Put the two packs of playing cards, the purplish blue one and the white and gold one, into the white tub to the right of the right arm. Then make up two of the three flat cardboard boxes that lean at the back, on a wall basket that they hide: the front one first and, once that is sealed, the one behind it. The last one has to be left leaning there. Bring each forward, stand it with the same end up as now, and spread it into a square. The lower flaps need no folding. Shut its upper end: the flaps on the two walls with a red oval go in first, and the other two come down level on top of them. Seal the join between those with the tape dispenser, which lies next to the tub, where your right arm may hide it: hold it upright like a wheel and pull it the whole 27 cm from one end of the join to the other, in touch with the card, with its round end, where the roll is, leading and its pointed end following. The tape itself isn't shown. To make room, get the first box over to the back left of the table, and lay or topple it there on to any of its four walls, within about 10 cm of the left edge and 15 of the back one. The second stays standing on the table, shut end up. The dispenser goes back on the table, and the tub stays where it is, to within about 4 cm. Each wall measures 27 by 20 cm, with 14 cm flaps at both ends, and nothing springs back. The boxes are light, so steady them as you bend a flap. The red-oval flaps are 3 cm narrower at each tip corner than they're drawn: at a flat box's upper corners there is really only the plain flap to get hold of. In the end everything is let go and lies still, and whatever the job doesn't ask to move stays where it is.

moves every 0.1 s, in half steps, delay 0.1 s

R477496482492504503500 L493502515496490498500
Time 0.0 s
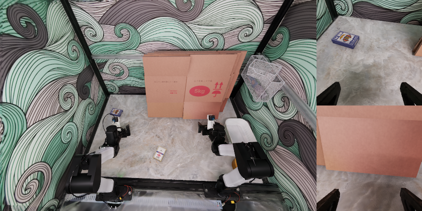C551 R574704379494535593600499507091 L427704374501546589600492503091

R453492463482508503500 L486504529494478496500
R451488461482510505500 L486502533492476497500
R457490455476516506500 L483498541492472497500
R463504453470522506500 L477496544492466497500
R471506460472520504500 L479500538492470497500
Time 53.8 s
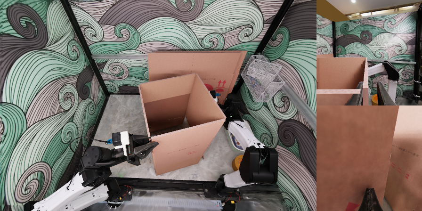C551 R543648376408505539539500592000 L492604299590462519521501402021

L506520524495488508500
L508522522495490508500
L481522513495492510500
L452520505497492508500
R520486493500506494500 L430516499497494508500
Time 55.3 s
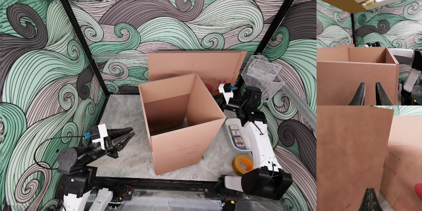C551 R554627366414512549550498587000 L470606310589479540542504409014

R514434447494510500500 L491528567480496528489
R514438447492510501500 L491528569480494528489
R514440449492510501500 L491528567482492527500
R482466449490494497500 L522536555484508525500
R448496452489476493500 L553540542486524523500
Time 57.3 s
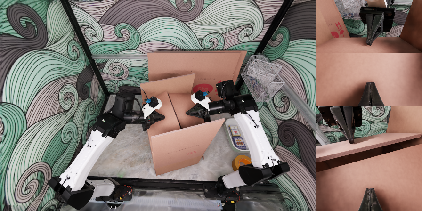C551 R526629344410542510511500599000 L499626337590537522523502403000

R494530496500502494500 L507556508491498515500
R494530496 L508560505491498513500
R496528496 L506560506489500513500
R496526496498502496500 L506556506491500513500
R496524496 L506546504493500511500
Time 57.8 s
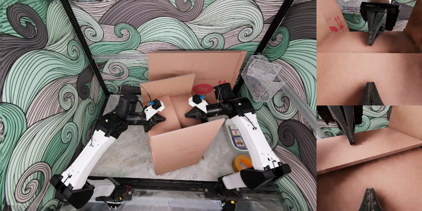C551 R525634344411545511512499599000 L500631337588542523524503403000

R496522496 L506548504493500511500
R498518496 L506546502491500509500
R500512496 L506540502492500507500
R500508494 L504534502492502507500
R500506494 L504530502492502505500
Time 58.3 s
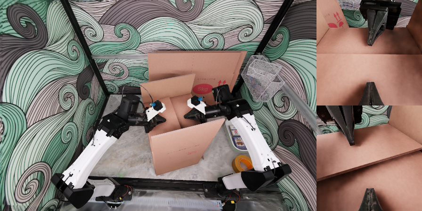C551 R525636344412546512512498599000 L501634337587544523524503403000

R499506492 L504526502492502505500
R499506492 L504526500492502505500
R499506492 L502524500494502504500
R500504494 L502520498494502504500
R500502496 L502510498
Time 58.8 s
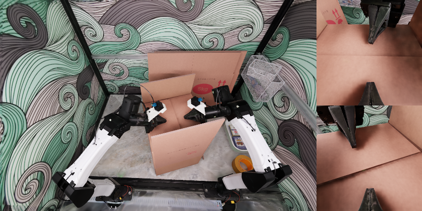C551 R525637344412546512513499599000 L501636338586546522524501403000

L500504496
hold
L500496496
L500496496
L500496498
L500496498
L500496498
L500496498
L500496498
L500496498
R529468516501504508500 L471464480503504492500
R558436532503510518500 L441432464505510486500
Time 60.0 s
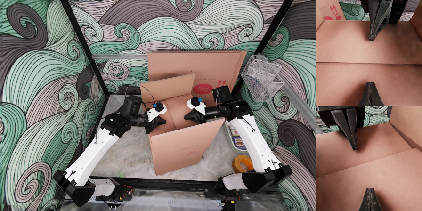C551 R525637343412547511513500599000 L501638338586548520523500403000

R574426549508516524500 L424420447509504479500
R568436553508514528500 L421418437512498475500
R558454550506512526500 L431434427512496475500
R535468538505506520500 L454466449505498484500
R537466545509510519500 L457482463501492486500
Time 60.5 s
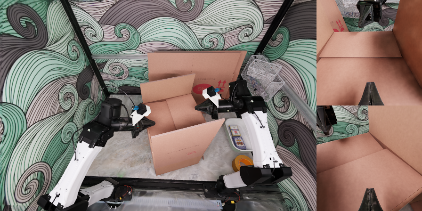C551 R538627352410536525527501596000 L487625327590535524524504403000

R544464553514514521500 L455490465497486484500
R557462568514520523500 L441490456499480482500
R544472555511516517500 L455476463505484484500
R542466553513514517500 L459470459507486481500
R544462559513516519500 L457474459505486482500
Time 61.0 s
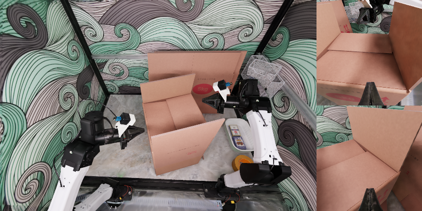C551 R548624361411526536538501592000 L477622318591527532532503405000

R544464555513514519500 L458486471501484484500
R535460566515512519500 L473480456503496484500
R519452571518506521500 L488480441501508484500
R500452584520500521500 L503482432497520486500
R491458595518494523500 L515482423497530486500
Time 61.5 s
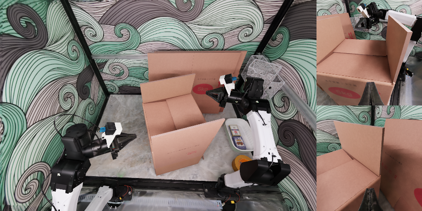C551 R553620372412514545546503589000 L471618309591517537537504407000

R481464604518490523500 L522480418497536488500
R475464602518490523500 L524476414499538488500
R483464569517492515500 L518482437499528492500
R483456565519494515500 L518478441499524492500
R483442565523492516500 L520476440501524490500
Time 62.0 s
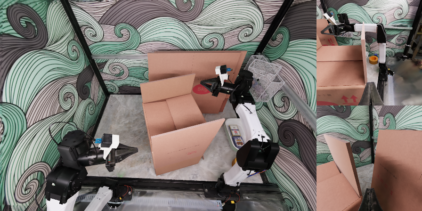C551 R550619389409501541541507591000 L475615294598511516516500401000

R484444557523494514500 L517476451503518492500
R485462547519494511500 L519480479503502492500
R486470533515496509500 L524482504502490494500
R487466519515498507500 L533486518502482494500
R487472511514498505500 L535484538502468494500
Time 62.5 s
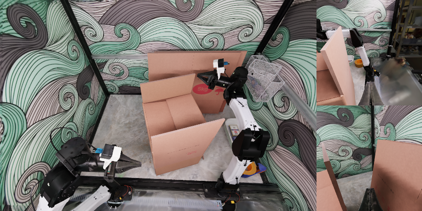C551 R546614398407492535535505593000 L480613281600509496495500400000

R487480509510500503500 L542484557501456492500
R487484511510500503500 L551482569501450492500
R483486511508498503500 L570484577499444492500
R479488514508498503500 L582482582499438492500
R477490514508498503500 L588480582499436490500
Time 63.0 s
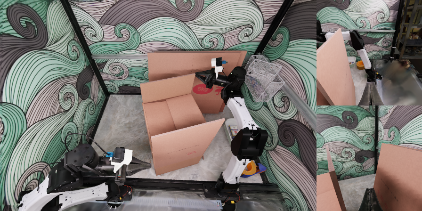C551 R542612397406490532532503595000 L489613281600509503503502400000

R475490512508498503500 L586476582499434488500
R477488512508498503500 L576470577499436484500
R477488512508498503500 L571462571501440482500
R477488514508498503500 L569452563500442478500
R475488514506498504500 L568444559500444476500
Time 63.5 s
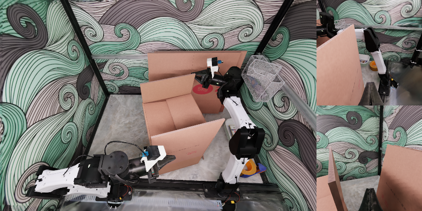C551 R537611396404489527527503596000 L509616289594513530529505405000

R483490515506500504500 L541440547498456474500
R483490515506500504500 L539444545498458476500
R483490513506500504500 L541442545498456474500
R477490514506500504500 L559440544498454474500
R483492513506500504500 L545456537499464480500
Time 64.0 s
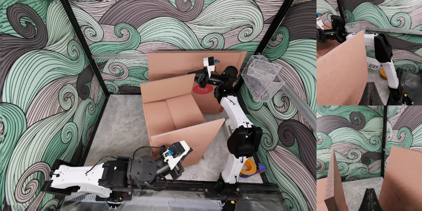C551 R532611395403489523523503597000 L524614295586510550550506413000

R483492515506500504500 L543464541497462482500
R483492515506500504500 L543458543497460480500
R477492514506500504500 L559452546496456478500
R483492511506500504500 L543468537497466484500
R490492507506502502500 L524482554495470490500
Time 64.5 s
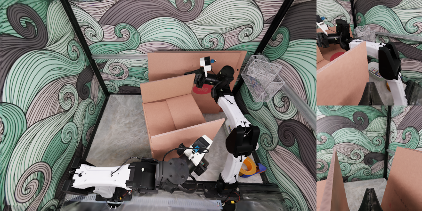C551 R527610394402488519519503598000 L538612300575508565565505424000

R498492504506502500500 L509482576491474493500
R500492502506502500500 L508478582489476493500
R500492500506502500500 L499500592486480501500
R502488498508504499500 L492522587483490509500
R502488496508504497500 L488532585481494513500
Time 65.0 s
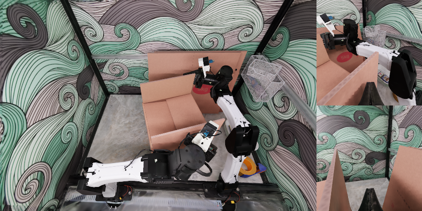C551 R526611394402489518517504598000 L542610312567511573574502432000

R502486494510504499500 L486542579477500516500
R502482494510502499500 L485558573473506520500
R503478492512502501500 L487568565473508522500
R503478492512504501500 L490580551474510524500
R504476494512504501500 L494584532477512522500
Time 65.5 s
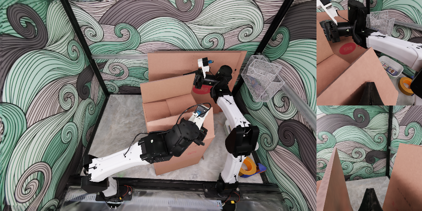C551 R526612394402491518517505598000 L538617327566527570572501431000

R504478494512504501500 L498580522479512520500
R502482496508504501500 L499566514485508515500
R502484498506504502500 L499556510487506511500
R502484498506502502500 L499550508491504509500
R502488500 L497546508492502507500
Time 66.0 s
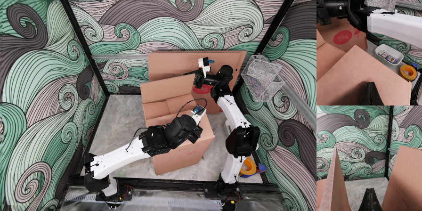C551 R526611393402490518518502598000 L538628331568540562567501426000

R500492500 L495538508494500506500
R500494502 L494524506496500502500
L493514509498500500500
L493516509498500500500
R500504504 L491522509496500502500
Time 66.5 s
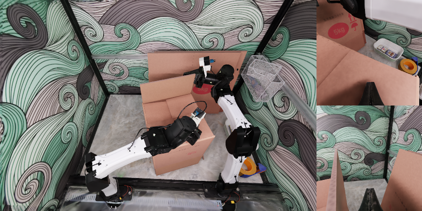C551 R527609393402489518518499598000 L538634331568545558565500424000

R500508504 L491522509
R500508504 L491522509496498504500
R500508504 L491522509498498506500
R500508504 L491522509498496506500
R500508504 L491522509498496506500
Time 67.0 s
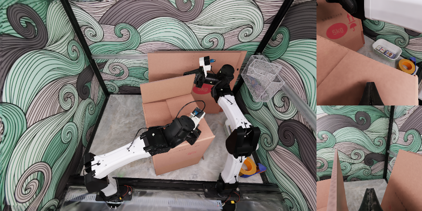C551 R527609393402489518518499598000 L538634331569544557564499423000

R500506504 L491522509498496506500
R500506504 L491522509498496506500
R500506504 L493522509499496508500
R500506504 L493522509497496508500
R500506504 L492522507497496508500
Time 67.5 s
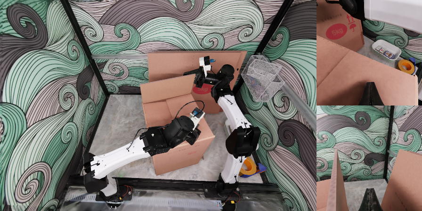C551 R527609393402489518518499598000 L538634331570543557563498423000

R500506504 L494520506497496508500
R500506504 L494518506498496506500
R500506502 L494518506498496506500
R498506502 L494518506498498506500
R500506502 L494518506498498506500
R500506502 L494518506498498506500
R500506502 L498516500498498506500
R498506502 L498516498498500506500
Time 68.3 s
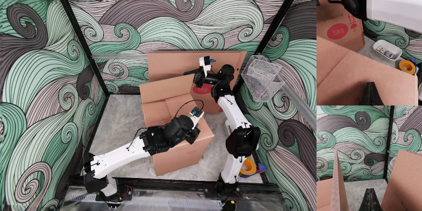C551 R527608393402489518518499598000 L537634332570543557564498423000

R498506502 L498516498498498506500
R500506502 L498516498498498506500
R500506502 L498516498498500506500
R500506502 L498516500498500506500
R500506502 L498516498498500506500
R500504502 L498516498498498506500
L498516498498498506500
L498516500498500506500
L498516500498500506500
L498516498498500506500
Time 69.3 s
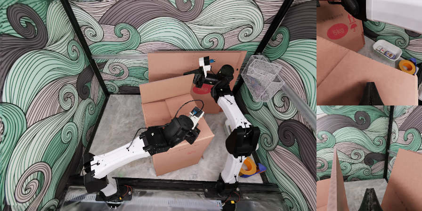C551 R527609393402489518518500598000 L537634332570543557564498423000

L498516498498498506500
R506504475498504494500 L498516498498498506500
R513506453497506488500 L498516500498500506500
R517506431497508482500 L498516500498500506500
R520484410505506480500 L498516498498500506500
R518482411506504477500 L498516498498500506500
R516492421504500476500 L498516498498500506500
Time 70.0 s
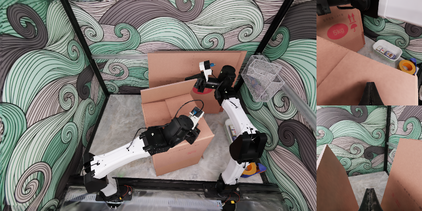C551 R529614387403498523523504597000 L537634332570543557564498423000

R513504431502498474500 L500516498498500506500
R511506435500496472500 L500516498498500506500
R511516435500494472500 L500516498498500506500
R510528441496492470500 L500516498498500506500
R510554449492490467500 L500516498498500506500
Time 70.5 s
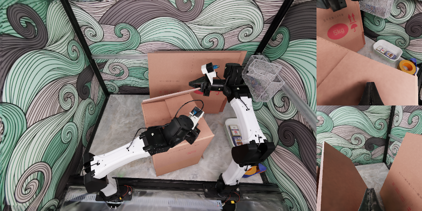C551 R532613378404513524524498597000 L537634332570543558564498423000

R513566451487490463500 L500516498498500506500
R510580449485490461500 L500516498498500506500
R508584447485490463500 L500516498498500506500
R506580449485492465500 L500516498498500506500
R503554462492494474500 L500516498498500506500
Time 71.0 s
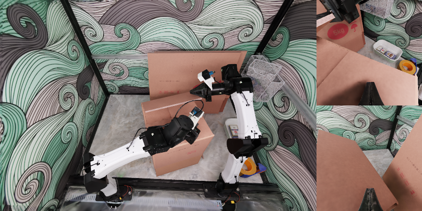C551 R534624372408533519519498598000 L537634332569543558564498423000

R500544468495494480500 L500516498498500506500
R498538474495494484500 L500516498498500506500
R496530476497494486500 L500516498498500506500
R496516474501494488500 L500516498498500506500
R496514476503494490500 L500516498498500506500
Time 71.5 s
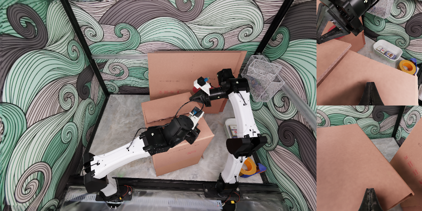C551 R534633370412544515517501599000 L537634332569543558564498423000

R496510476501496492500 L500516498498500506500
R498508478504494494500 L500516498498500506500
R498514478499494492500 L500516498498500506500
R498518476497494492500 L500516498498500506500
R498516476495494492500 L500516498498500506500
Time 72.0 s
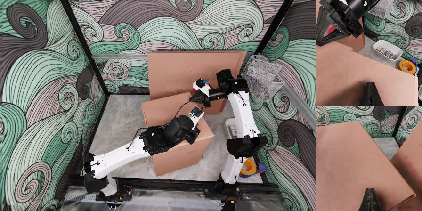C551 R534634370412545514514497599000 L537634332569543558564498423000

R498516478493496492500 L500516498498500506500
R498516478491498493500 L500516498498500506500
R498516478489498493500 L500516498498500506500
R498518478489498493500 L500516498498500506500
R498516478487498493500 L500516498498500506500
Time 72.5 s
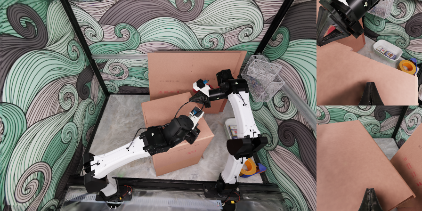C551 R534634369412545515513494599000 L537634332569543558564498423000

R498516478488498495500 L500516498498500506500
R498514478488498495500 L500516498498500506500
R498516478486500495500 L500516498498500506500
R498516478486500495500 L500516498498500506500
R498516478486500495500 L500516498498500506500
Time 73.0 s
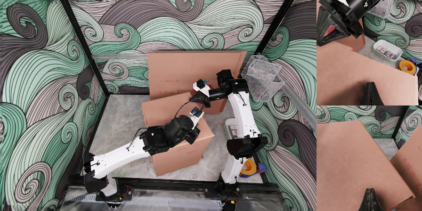C551 R534634369412545515513492599000 L537634332569543558564498423000

R498516478484500495500 L500516498498500506500
R498516478484500495500 L500516498498500506500
R502480478484506503500 L498490498500500502500
R508446477487512509500 L498466498504500500500
R533424480487522515500 L496442496506500496500
R553404490497532520500 L496420496509500491500
R576422497501538518500 L494402496513500485500
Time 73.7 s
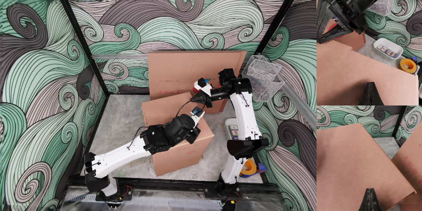C551 R536630367413546517519499598000 L537634332567546557565500424000

R585430490505538514500 L496386494516502477500
R573438487509532511500 L500374494518504471500
R574454491510530505500 L483366491520508465500
R578474494510530499500 L469356490521514458500
R556480498510522499500 L475358488521514454500
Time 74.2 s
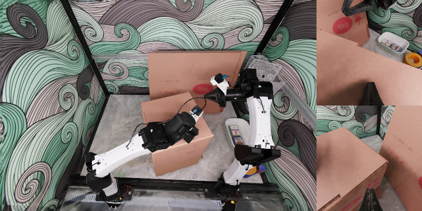C551 R553625367418544536542503591000 L533634333562553558566506425000

R530476498512512499500 L487356481519514453500
R530474496514512499500 L490352477521516452500
R546486493514516493508 L470364474519522453500
R563498489513520485508 L442364474519526453500
R547490491515514487507 L454358473521522450500
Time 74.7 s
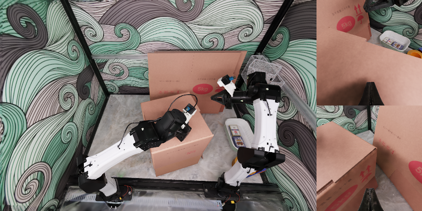C551 R562628367424548544553504585003 L524633334563554557564506424000

R524480494517506491500 L486348471524522448500
R529490492515508489500 L488360469525526452500
R528490492515508491500 L492378472523524456500
R541502485515510483505 L466372474523526454500
R531488490517506485505 L478360472525522452500
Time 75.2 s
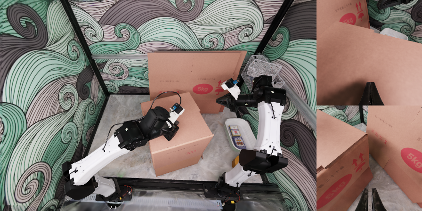C551 R569632365432554549559502581007 L514632333566553553561503421000

R539500489515508481500 L464360469527526452500
R547510487512508477500 L455364465527530454500
R541508485513508479500 L464374471527528456500
R545512481512508475507 L456374475529526458500
R546518475510508473507 L454380477531528458500
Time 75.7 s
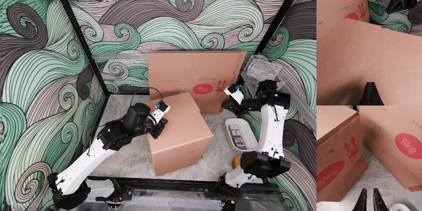C551 R577639363441562551563496577012 L502630333571551549558498418000

R558526472508508469500 L441386482531528460500
R547512483510506475500 L462384479533526462500
R545514481510504473506 L473384482537526463500
R546520473506504473506 L471392492540524467500
R554528464504506470500 L453402511540518469500
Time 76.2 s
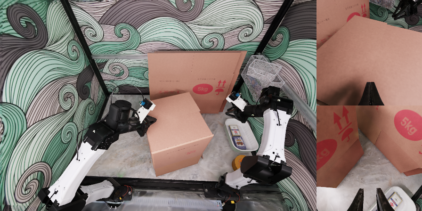C551 R586648357453573550565491575021 L488630336574548546556492418000

R542512475508504475500 L470396500542518471500
R540516473506502473506 L478394498546522473500
R544520469504502474506 L474396502548522474500
R551530460500502470500 L457400515550516474500
R540516471504502476500 L474400506551516478500
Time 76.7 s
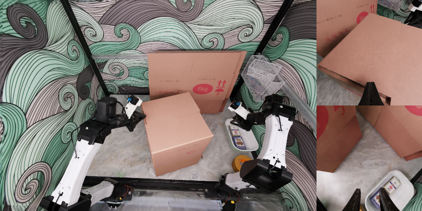C551 R593657349465582545566488574028 L475632344574546549560488421000

R538516469502500476507 L480402507551520480500
R538520465500500476507 L475400514553520482500
R545530455496500472500 L458406529553514484500
R536518467500500478500 L475410522551516488500
R533516464500498478506 L481414519551518490500
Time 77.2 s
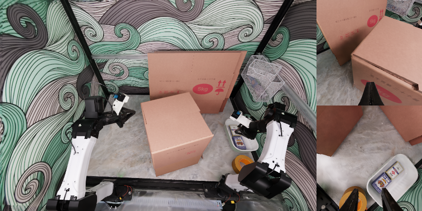C551 R600666340476589538565486575035 L462634351574542553563484424000

R533520460498496476506 L473414522554518492500
R536530449492496474500 L458418533554514494500
R529518464496498478500 L474416526552514496500
R529518460495496480506 L501408508552518498500
R529524452493496480506 L520398493554520500500
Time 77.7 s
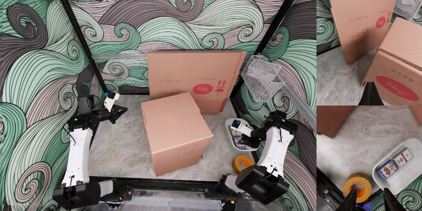C551 R605674330485595528562487577042 L451637358574539555565482426000

R530534440488496479500 L523394488554520500500
R527536434486494479506 L523396490554518500500
R527536434486492479506 L521396490552516500500
R527536434484492479500 L522398492552516502500
R526540436487492481506 L520402493550514502500
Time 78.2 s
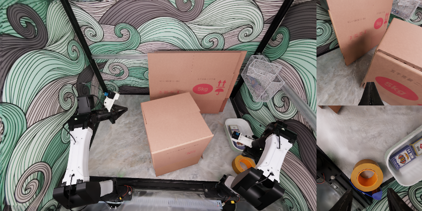C551 R608683316492599514559494580052 L452636358576537554562483424000

R526544440489492483506 L514418495544510503500
R526544446491492485500 L508444501534508502500
R524528466495492486500 L505468510522504502500
R525524480501492486500 L501484516514502503500
R525522488505494488500 L499492514508500501500
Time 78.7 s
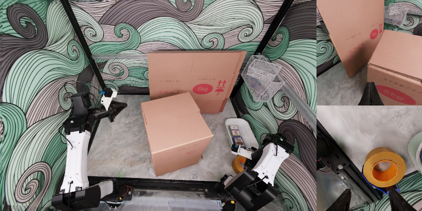C551 R610693304496600501556502583057 L454625356579527555558497418000

R523524488505498490500 L497498514
R522520492505498492500 L497504510
R522514496507498491500 L497506508
R520510499507498491500 L498506502
R518508501507498491500 L498504500
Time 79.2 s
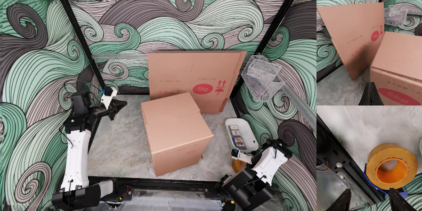C551 R612699299497600498555503583057 L454624357579525556557501418000

R516506501507498491500 L498504500
R516506501507500491500 L498504500
R516506501507500491500 L498504500
R514502503507500491500 L498504500
R512496505508500493500 L498504500
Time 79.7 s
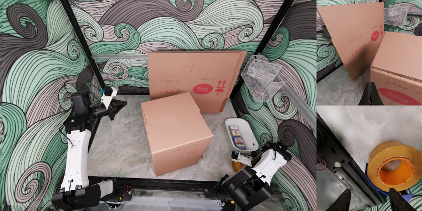C551 R613702298498600498554503584057 L454624357579525556557501418000

R513492507508502493500 L498504500
R511492509508502493500 L500504500
R511492509508502493500
R511492509508502493500
R509492507506502496500
